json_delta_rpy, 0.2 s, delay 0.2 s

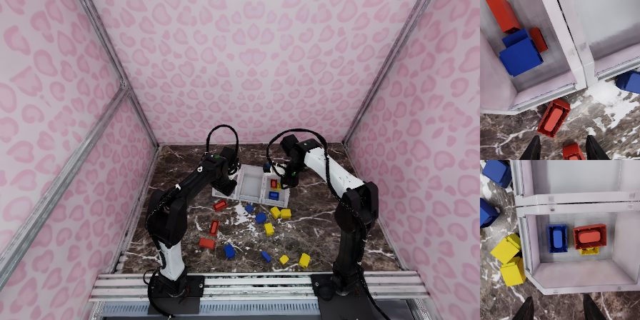R 368 -130 141, 5 18 -98, 98 -20 1, 43. L 347 127 114, 14 -8 -99, -55 -83 -1, 39. Camera -116 58 889, 64 1 -77, -1 -100 -1

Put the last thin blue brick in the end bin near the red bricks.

{"right": {"position": {"x": -0.8, "y": 0.0, "z": -0.4}, "grip": 0.49}, "left": {"position": {"x": -39.4, "y": -12.2, "z": -3.3}, "rotation": {"roll": -2.2, "pitch": -1.7, "yaw": -16.1}, "grip": 0.44}}
